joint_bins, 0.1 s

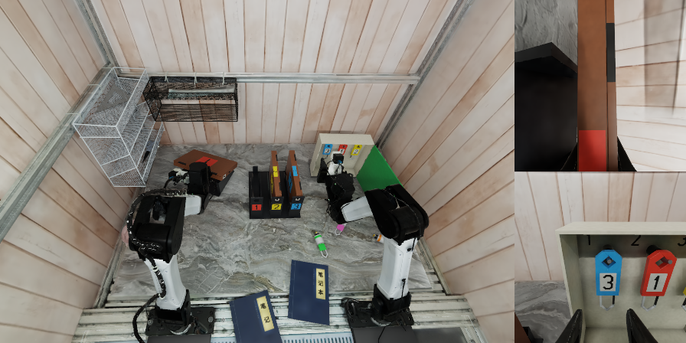R joints 14 119 49 71 15 -1, 521 -228 150, 100 -4 0, -4 -100 0, 42. L joints -6 110 55 32 -15 -84, 522 285 117, 91 14 -38, 40 -15 90, 22. Camera -106 90 878, 62 -3 -78, -4 -100 1

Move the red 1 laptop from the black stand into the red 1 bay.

128 128 128 128 128 128 115 128 128 128 128 128 129 0
